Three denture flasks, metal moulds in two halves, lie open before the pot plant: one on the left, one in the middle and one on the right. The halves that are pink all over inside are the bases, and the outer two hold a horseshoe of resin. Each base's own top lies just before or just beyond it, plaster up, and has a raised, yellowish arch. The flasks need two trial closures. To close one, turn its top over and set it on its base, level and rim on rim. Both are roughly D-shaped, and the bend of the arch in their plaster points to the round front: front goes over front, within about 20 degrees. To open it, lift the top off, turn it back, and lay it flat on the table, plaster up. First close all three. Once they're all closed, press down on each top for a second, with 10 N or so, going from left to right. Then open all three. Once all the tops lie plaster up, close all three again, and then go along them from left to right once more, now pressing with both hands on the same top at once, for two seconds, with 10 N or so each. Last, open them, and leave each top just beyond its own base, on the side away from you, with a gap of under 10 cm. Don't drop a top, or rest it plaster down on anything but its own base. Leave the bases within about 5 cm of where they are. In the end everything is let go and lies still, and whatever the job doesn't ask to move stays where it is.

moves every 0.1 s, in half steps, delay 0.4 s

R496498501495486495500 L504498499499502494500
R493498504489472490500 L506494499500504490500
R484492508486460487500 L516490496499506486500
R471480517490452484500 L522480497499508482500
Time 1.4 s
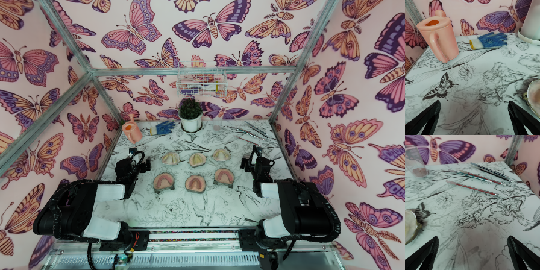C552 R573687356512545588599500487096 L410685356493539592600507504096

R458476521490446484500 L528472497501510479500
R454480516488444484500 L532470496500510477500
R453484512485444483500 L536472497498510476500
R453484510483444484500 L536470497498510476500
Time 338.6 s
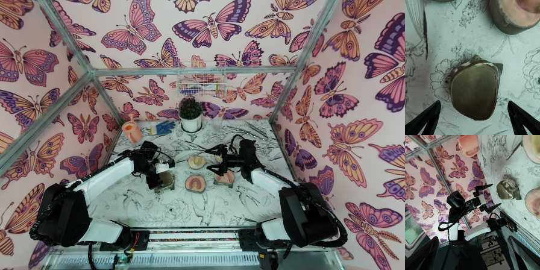C552 R505653333402514511509591460095 L446687325526596510535500406095

L502528501
L502528501
L502522500
L502518500
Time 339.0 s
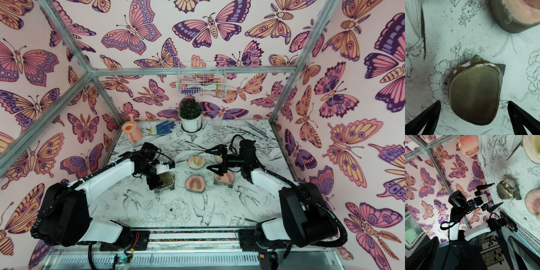C552 R505653333402514511509591460095 L446689325526596510535501406095

L502512500
L500512500
L501512498
L501512498
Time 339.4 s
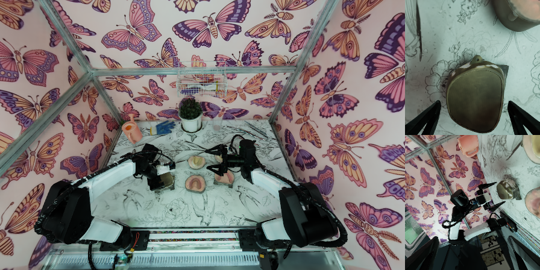C552 R505653333402514511509591460095 L446691325526596510535501406095

L500510498
L500506498
hold
hold
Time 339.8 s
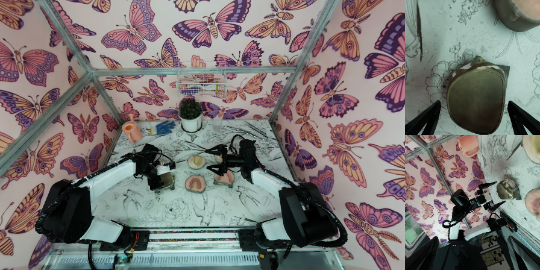C552 R505653333402514511509591460095 L446692326526596510535501406095

hold
L501500498500500500465
L501500498500500498465
L502500500500498500478
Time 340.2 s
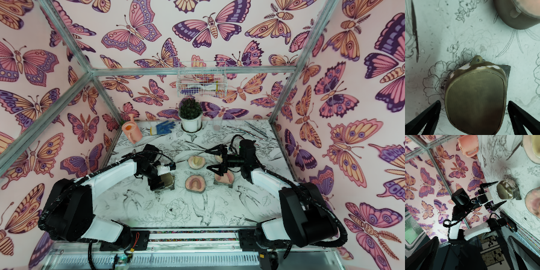C552 R505653333402514511509591460095 L446693325525596509534500406095

L502500500500498500478
L502498500500498500478
hold
hold
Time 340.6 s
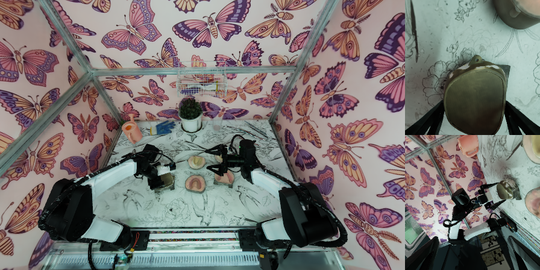C552 R505653333402514511509591460095 L446693325525596509534500406083

R497502503500498500500 L503474505501500498490
R493502504500496498500 L506448509505500497490
R490504509 L511428518515502492490
R487504516498494499500 L514412530525504485490
R483506521495492497500 L522408546540508478490
R481508521493492498500 L531410558550512471490
R477508522493490498500 L541416566555514466490
R477510522493490496500 L548426568557518465490
R471512526493488496500 L550430568559518465490
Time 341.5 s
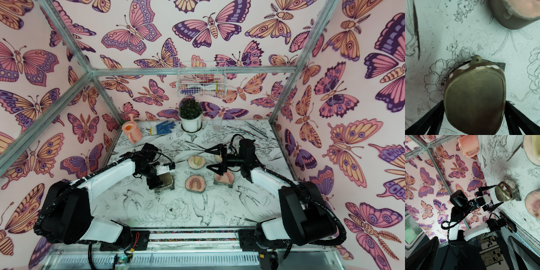C552 R505653334402515510510592461095 L445689325526596510533501406083

R469512526491486496500 L553426573561520464490
R468516527489486497500 L557418579565520463490
R466518527488486495500 L560410582569522462490
R465516523488486495500 L562406581571522462490
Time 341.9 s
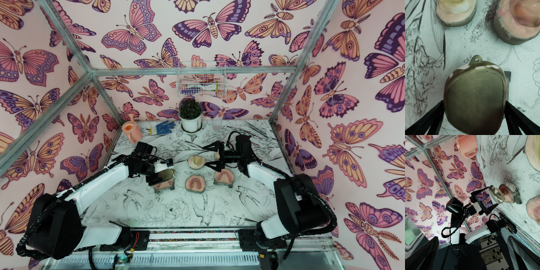C552 R502654338402517508512591460095 L448683330537590525529515406083

R463516524489484497500 L561402578573522463490
R462516522489484497500 L560398576573522463490
R462520520486484495500 L558394574575524463490
R460518514486484495500 L559392572575524463490
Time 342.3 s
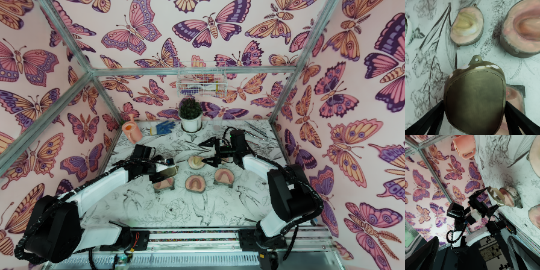C552 R498655344402519504516590459095 L453683336548579537525528407083

R457516511486484495500 L556396568576524465490
R459516502486486495500 L554398561576524466490
R462516497487486497500 L551392555576524466490
R473514492487490497500 L543392547567520471490
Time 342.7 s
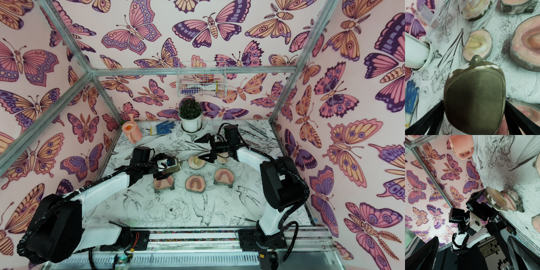C552 R492656349402522499520588458095 L458680342560564548523544413083

R477512491489490497500 L539386542569520472490
R481510490489492499500 L535386534569520472490
R481510490491492498500 L532392529566520475490
R481512488491494498500 L528394522566520475490
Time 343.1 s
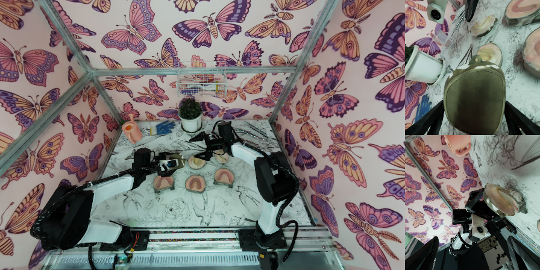C552 R487656351403523493524587456095 L463679347569548554521558421083

R481510488491494498500 L527390518572520474490
R483510492492496500500 L522396515564516478490
R486508493492496500500 L517400508561514479490
R486508493494498500500 L514398505557514482490
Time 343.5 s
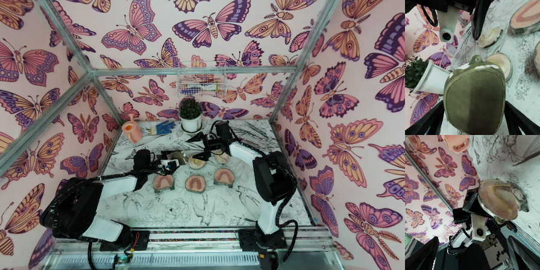C552 R485656349403524490526586456095 L467676349576533556522568430083

R488508495494498500500 L510402506551512483490
R490510494493498498500 L510412506542508487490
R493510496493498498500 L508420506536506489490
R495510497493500498500 L508426506532504490490
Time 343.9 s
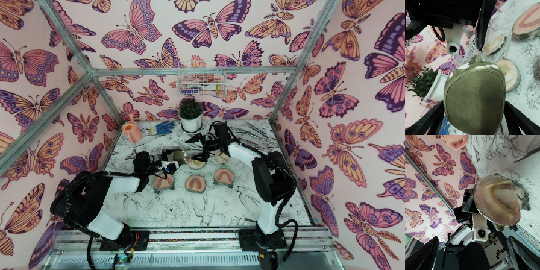C552 R483656348404524489526586455095 L468673350581520555522576439083

R495510497493500498500 L506430507531504490490
R495510497493498498500 L506432507529504491490
R495510497494498500500 L505438505527504491490
R496508499494498500500 L504446507523502492490
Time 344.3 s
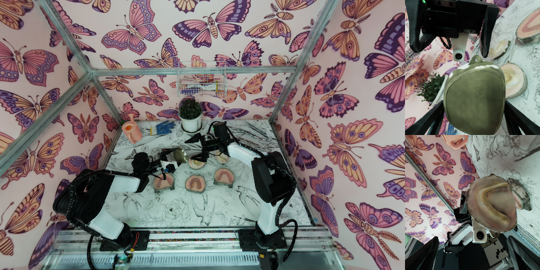C552 R482656348404524489526586456095 L469670350583514554523580445083

R498508500 L502452508519500493490
R498506500 L500462508513498495490
L500472508510498498490
L500480506506498499490
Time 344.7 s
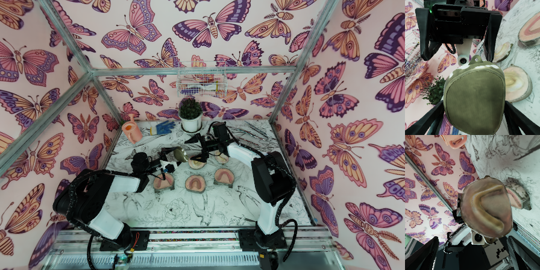C552 R482656347404524488527585455095 L470667349584509553524583449083

R500494500 L499488502
R500494500 L499494502
R500496500
L499504502
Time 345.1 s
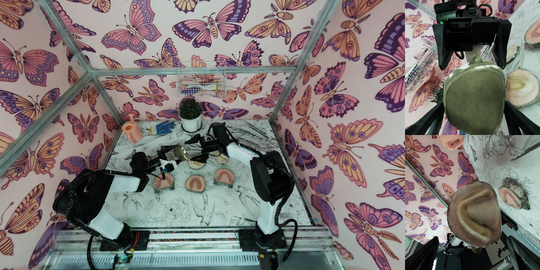C552 R482658347404525488527584453095 L470663350584504553525585454083

L499504502
L499504502
L499504502
L498504500
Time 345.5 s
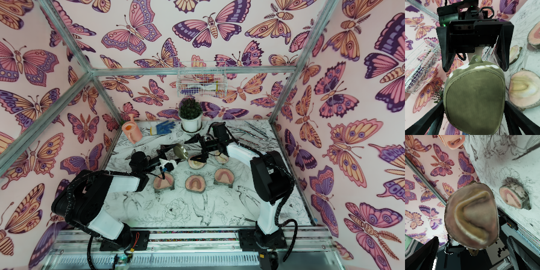C552 R482657347404524487527584453095 L470661350584503554526586455083

hold
hold
hold
hold
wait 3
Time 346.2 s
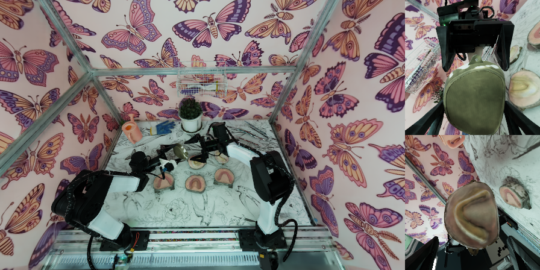C552 R482657347404524487527584453095 L470661350584503554526586455083

R494500493
R488498484502502501500
R482500484
R476502485
R473502501
R475506515504504501500
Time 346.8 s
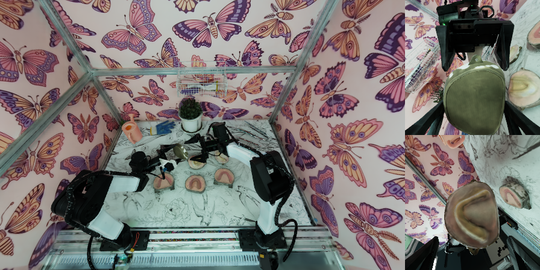C552 R482657347404524487527584453095 L470661350584503554526585455083

R482508517504506499500
R481510523504506499500
R483506521504506499500
R481504523504506499500
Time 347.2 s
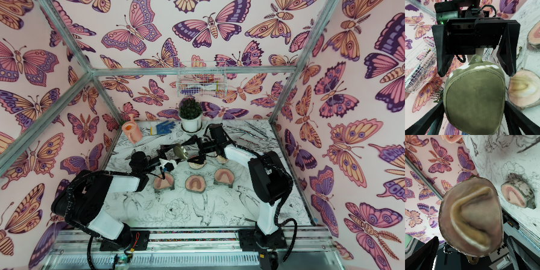C552 R478658345404523485527584454095 L470661350584503554526585455083

R482506519504506499500
R484508518504504499500
R484508517
R482508519504504499500
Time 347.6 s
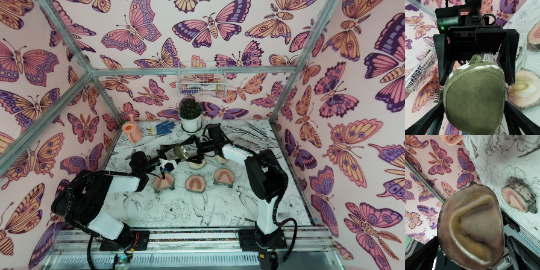C552 R476659347404523485527584453095 L470661350584503554526585455083

R485506514504504499500
R488504511504506499500
R492500508504506499500
R494500508504506499500
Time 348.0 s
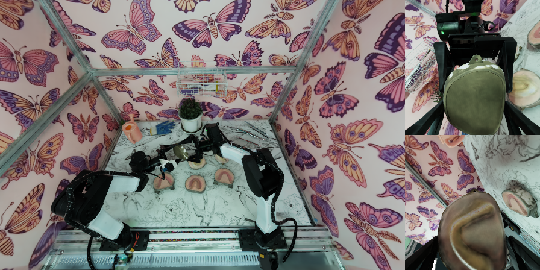C552 R474661349404523485527584453095 L470661350584503554526585455083

R496500507
R496500507
R495500505
R497500503
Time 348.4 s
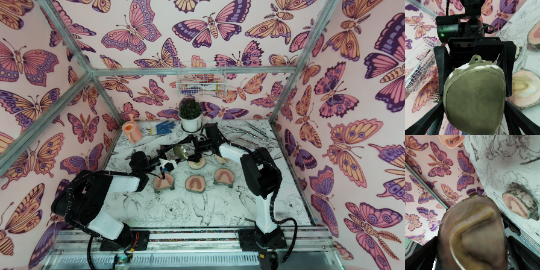C552 R473661350404523486527584453095 L470661350584503554526585455083

hold
hold
hold
hold
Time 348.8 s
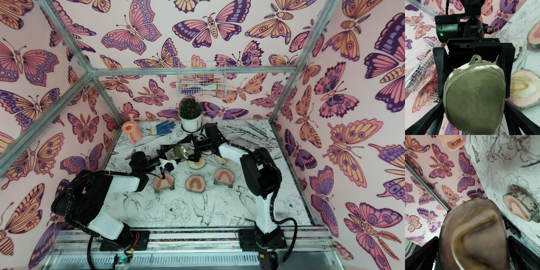C552 R472661350404523487527585454095 L470661350584503554526585455083

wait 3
R501502498500498500465
R501502498500498500465
R501500498500498500473
R501500498500498500473
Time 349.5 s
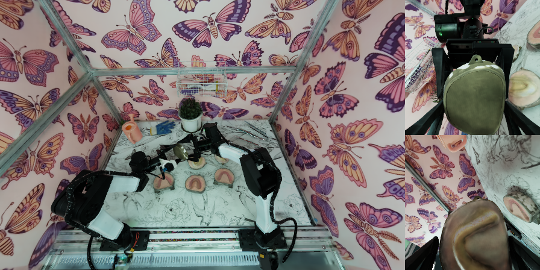C552 R472661351404524488526585454095 L470662350584503554525585455083

R501500498500498500473
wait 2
L500502500500500500514
L500502500500500500514
R513502511503500497490 L489498488500500500512
R526500529507500496490 L478502477
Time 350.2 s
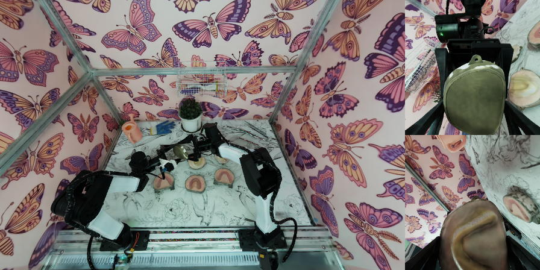C552 R472661351404524488526585454089 L470661350584503554526586455083

R523502535517500487490 L466498469489490497500
R523502542528502479490 L461498467480482495500
R505496536539500474490 L461518467463476493500
R488490526544498470490 L456540474450470490500
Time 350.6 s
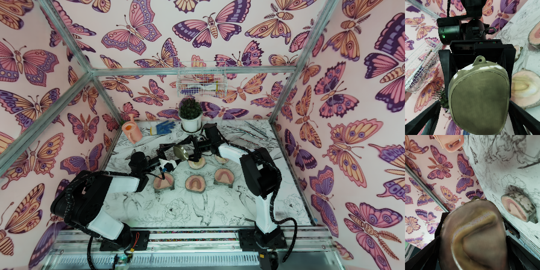C552 R473663350404525488528584454089 L469661350584502554526586456095

R477492524548498467490 L448556482442466490500
R467500517545498466490 L443568486435464489500
R460504512545498466490 L439570486434462490500
R459502517545500466490 L439572486433462488500
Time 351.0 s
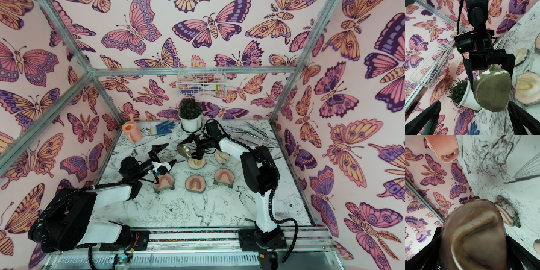C552 R476666356408538491538584462089 L463652343580497560533586461095

R458500521548500467490 L438580485431462488500
R457494527550502469490 L436586483429462489500
R455492528550504469490 L436590483429462489500
R455490528552504468490 L435590481429464487500
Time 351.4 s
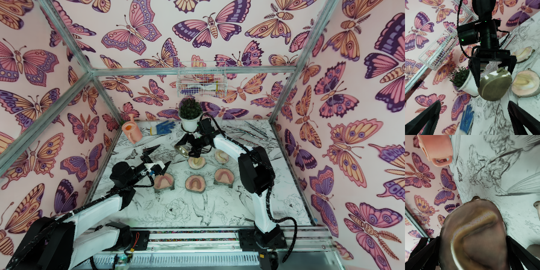C552 R471669356417556497555581479089 L455649340569500573546577456095

R453490528552504470490 L435586481431464486500
R454490530552506470490 L435576481433464486500
R455490534552506470490 L437562481437464487500
R455490536553508472490 L437556479439464486500
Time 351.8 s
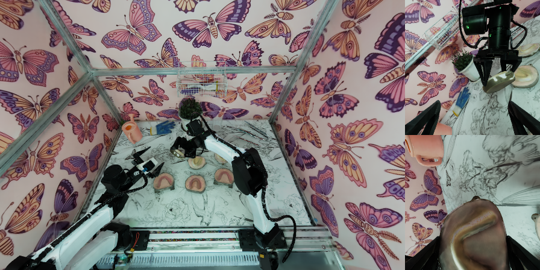C552 R465673356429570506570571495089 L446650338555509583560564453095

R458488537555508472490 L436558477439464486500
R460488537555508474490 L438560474438464485500
R460488539555510474490 L442558473440466484500
R462488538557510473490 L443554471440466484500
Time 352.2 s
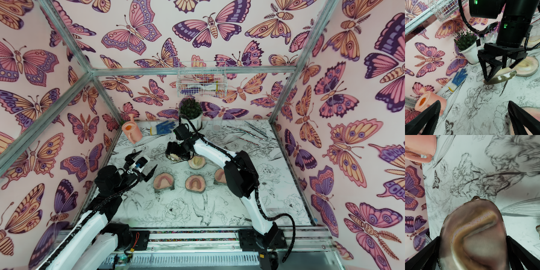C552 R458678355443580518582556511089 L436653336541523588573549453095

R467490541557510473490 L445550470442466484500
R471490540558510475490 L447550470442466484500
R476490543560510475490 L451552469442466482500
R479488547562512476490 L452556467442464482500
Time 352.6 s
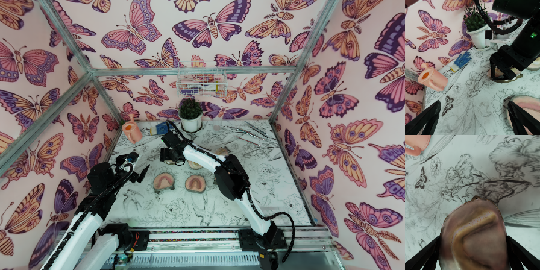C552 R452684354457584532590537523089 L425654334526538589584536460095

R480484550558512483490 L461552469446468483500
R482476550552512493490 L472548470453474485500
R487476549543514499490 L481540472460478487500
R493476545535514501490 L487538474467484490500
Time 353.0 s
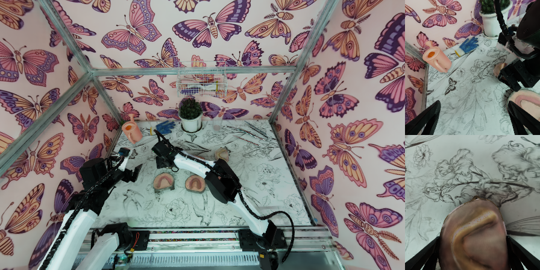C552 R449693353472584546594514531089 L416655333514551585593523470095

R495480538530514505490 L494534477469488493500
R495484530524514506490 L497534480474492494500
R496488526520512507490 L500530484476494494500
R496494524518512506490 L502528485476496494500
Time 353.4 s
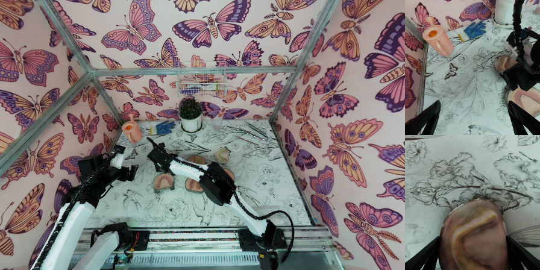C552 R447696355479579558594500534089 L411657331507562578597514480095

R497498521516512506490 L504526484478496495500
R499504521514512505490 L503522487481496497500
R501502518514512505490 L503518487487496497500
R502502516511510503490 L504510493491498498500
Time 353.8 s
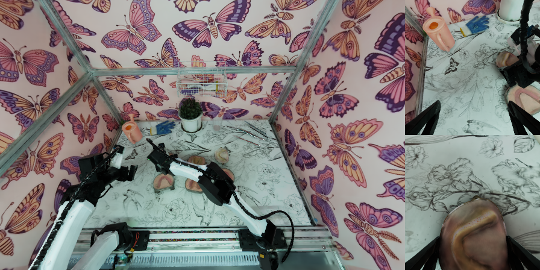C552 R447697356479576562594498534089 L410658330505566575598511484095

R503502514511510503490 L503504497
R505502513511510501490
R505500513509510502490
R507500513509510502490
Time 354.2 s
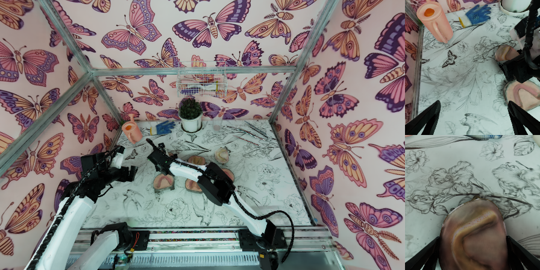C552 R446697357478574564594499533089 L410661329504572570599508485095

R507500511509510502490
R507500511506508500490
R506498507504506501490
R503498505
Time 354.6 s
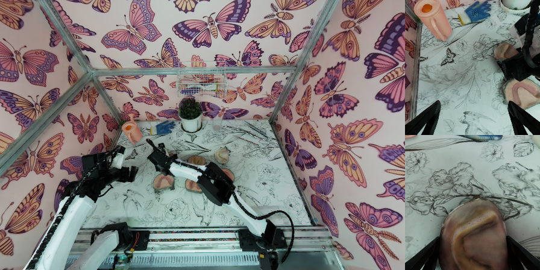C552 R446697358478573565594499533089 L411661328505573568599507486095

R503498503
hold
hold
hold
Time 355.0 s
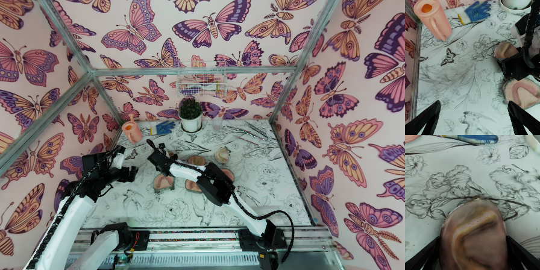C552 R446698359480571568595498530089 L411662328505573568599507486095

R500498502500500500514
R500498500500500500508
R500494500500500500507
R497490497
